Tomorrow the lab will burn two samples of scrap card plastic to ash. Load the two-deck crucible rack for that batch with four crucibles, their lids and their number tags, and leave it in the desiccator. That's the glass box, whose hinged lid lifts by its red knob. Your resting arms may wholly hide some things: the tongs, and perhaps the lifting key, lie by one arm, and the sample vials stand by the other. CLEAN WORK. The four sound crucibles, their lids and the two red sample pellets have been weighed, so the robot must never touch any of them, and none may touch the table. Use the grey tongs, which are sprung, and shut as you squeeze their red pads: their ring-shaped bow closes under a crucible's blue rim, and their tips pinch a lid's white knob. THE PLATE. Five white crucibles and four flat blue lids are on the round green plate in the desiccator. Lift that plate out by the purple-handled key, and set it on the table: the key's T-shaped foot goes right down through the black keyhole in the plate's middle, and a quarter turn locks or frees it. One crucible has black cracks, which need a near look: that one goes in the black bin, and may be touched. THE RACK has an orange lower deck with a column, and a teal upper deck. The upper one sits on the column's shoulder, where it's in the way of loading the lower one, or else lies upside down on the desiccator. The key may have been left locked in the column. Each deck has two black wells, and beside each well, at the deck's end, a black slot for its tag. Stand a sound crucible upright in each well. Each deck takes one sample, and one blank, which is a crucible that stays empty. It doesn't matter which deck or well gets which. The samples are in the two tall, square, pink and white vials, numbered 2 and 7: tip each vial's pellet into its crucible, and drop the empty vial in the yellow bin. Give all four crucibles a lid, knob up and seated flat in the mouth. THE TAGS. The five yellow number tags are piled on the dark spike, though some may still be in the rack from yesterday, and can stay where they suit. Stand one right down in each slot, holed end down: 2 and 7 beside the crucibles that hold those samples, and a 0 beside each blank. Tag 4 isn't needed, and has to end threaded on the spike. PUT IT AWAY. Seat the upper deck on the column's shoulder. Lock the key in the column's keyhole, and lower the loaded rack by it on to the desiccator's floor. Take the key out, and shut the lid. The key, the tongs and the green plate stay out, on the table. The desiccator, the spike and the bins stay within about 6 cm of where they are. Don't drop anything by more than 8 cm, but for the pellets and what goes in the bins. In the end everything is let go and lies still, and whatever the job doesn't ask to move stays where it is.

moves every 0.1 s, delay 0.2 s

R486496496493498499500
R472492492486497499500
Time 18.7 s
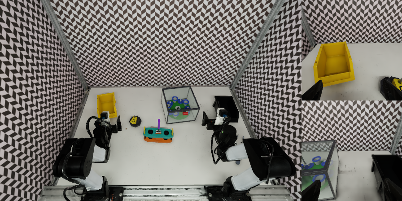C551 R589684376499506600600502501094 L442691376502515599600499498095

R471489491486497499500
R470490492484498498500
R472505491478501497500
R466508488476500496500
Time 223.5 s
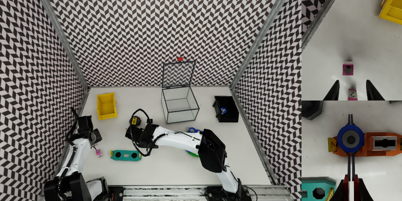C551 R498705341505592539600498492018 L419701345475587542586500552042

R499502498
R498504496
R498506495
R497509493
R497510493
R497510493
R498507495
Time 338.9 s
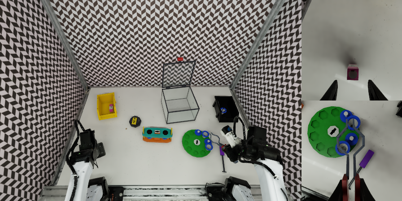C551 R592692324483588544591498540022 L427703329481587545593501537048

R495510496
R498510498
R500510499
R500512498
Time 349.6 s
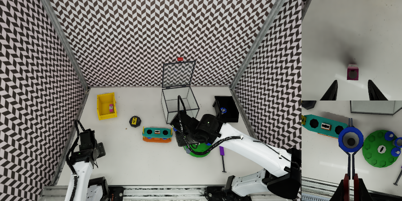C551 R537670330493593536598500519018 L427703329481587545593501537048

R471494512505508499500
R473497511505508498500
R472497511505509498500
R463497512505509498500
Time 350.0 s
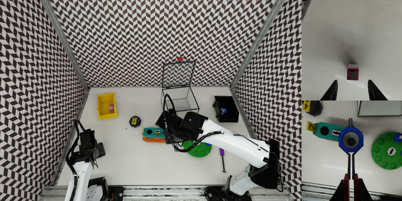C551 R525671332495593537599501513018 L427703329481587545593501537048

R472499510505507498500
R474503509505507497500
R474504510505508497500
R465505512505509498500
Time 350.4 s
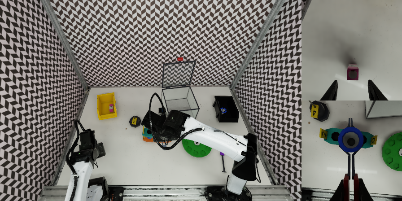C551 R514673335497593537600501506018 L427703329481587545593501537048

R474505509505507497500
R480512507504508496500
R484513507504508496500
R482514508505508497500
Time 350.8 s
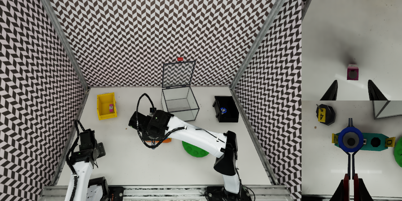C551 R502676337499593538600502500018 L427703329481587545593501537048

R484515507505507497500
R490511505505505496500
R495507505505503497500
R499505505506502498500
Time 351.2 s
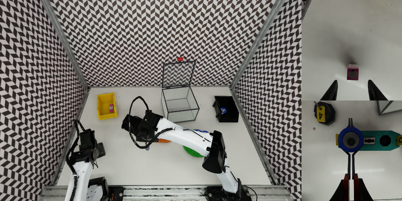C551 R496683339502593537600500493018 L427703329481587545593501537048

R501506504506501498500
R503508504505501497500
R503505503506501497500
R501502504506501498500
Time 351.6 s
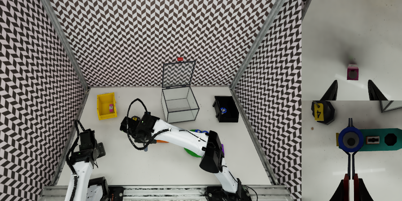C551 R495687339504593537600500491018 L427703329481587545593501537048

R502503503506500498500
R502500503506500498500
R503498503506500498500
R502492503506500499500
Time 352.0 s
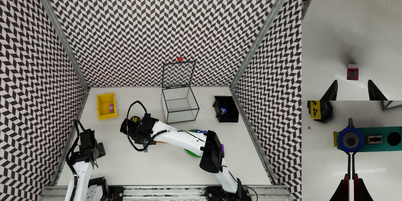C551 R495690339504593537600499491018 L427703329481587545593501537048

R503492503506500499500
R504491503506500498500
R504490502505500498500
R503490502505500498500
